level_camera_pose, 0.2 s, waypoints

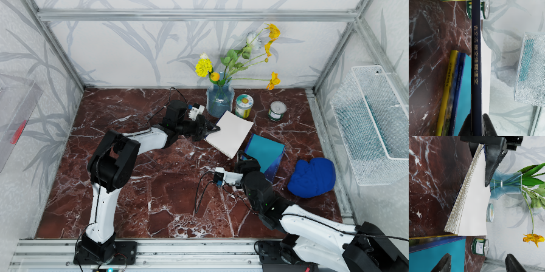R 125 771 377, -22 31 92, 10 -94 34, 48. L 50 803 521, 94 30 13, 30 -95 2, 9. Camera 921, 0 85 52, 100 0 0
R531693344478531592510406534048 L512701380594530513530405502009

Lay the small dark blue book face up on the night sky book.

R541689353479535591542419541061 L519696378596520522523404485000
